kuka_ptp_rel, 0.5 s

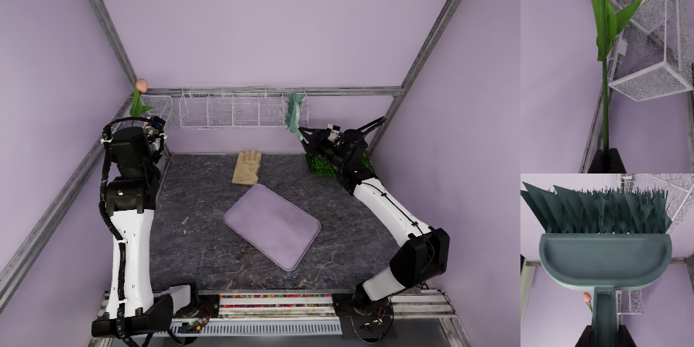R joints 18 91 82 10 -25 93, 456 -86 409, 74 67 3, -1 6 -100, 19. L joints 6 71 99 -42 -31 47, 325 422 473, 78 59 -23, 20 -58 -79, 3. Camera -121 64 888, 64 -1 -77, -1 -100 0

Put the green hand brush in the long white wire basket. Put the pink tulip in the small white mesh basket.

R: PTP_REL {A1 -2.07, A2 10.99, A3 12.73, A4 -3.56, A5 -1.41, A6 3.68}
R: GRIP(0.0)
L: PTP_REL {A1 2.39, A2 11.65, A3 7.14, A4 4.74, A5 -1.79, A6 11.00}
L: GRIP(0.0)
